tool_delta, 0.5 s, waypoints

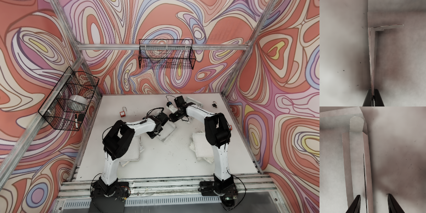R 98 831 575, -39 88 26, 76 15 63, 37. L -38 852 469, -12 93 34, 75 -14 65, 5. Camera 871, 1 77 64, 100 -1 0

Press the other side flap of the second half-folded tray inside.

R508498511503499497501 L500503499499500500495
